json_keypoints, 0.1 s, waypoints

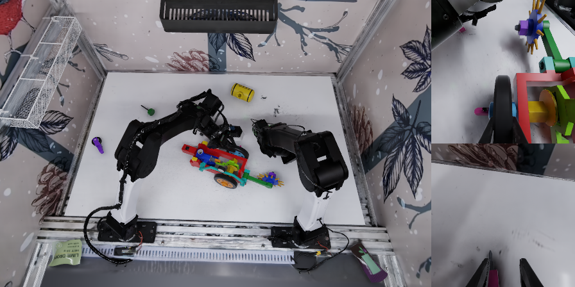R 316 -329 50, 20 -81 -55, -97 -23 -1, 32. L 306 -66 76, -30 -73 -62, -93 36 3, 16. Camera -100 -22 908, 45 3 -89, 4 -100 -1
{"right": {"points": [291.9, -231.8, 115.9, 341.2, -323.0, 50.1, 290.4, -335.2, 49.7]}, "left": {"points": [342.0, 21.3, 150.4, 289.4, -59.4, 76.8, 322.7, -72.4, 75.8]}}

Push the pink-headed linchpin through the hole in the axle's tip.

{"right": {"points": [281.6, -211.3, 99.7, 337.9, -302.7, 39.9, 287.2, -318.8, 40.5]}, "left": {"points": [341.0, 20.7, 150.1, 296.1, -62.8, 75.8, 314.7, -70.1, 75.5]}}
